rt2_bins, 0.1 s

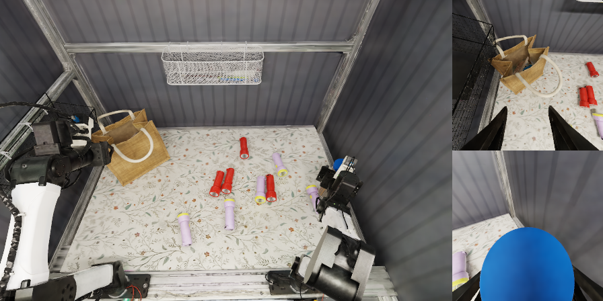R 335 -503 162, 81 -49 -33, -52 -86 0, 90. L 328 330 338, 76 1 -65, 3 -100 2, 59. Camera -124 -66 872, 64 0 -77, -2 -100 -1

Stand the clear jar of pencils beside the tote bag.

0 128 128 128 128 128 128 0 129 128 128 128 128 128 86
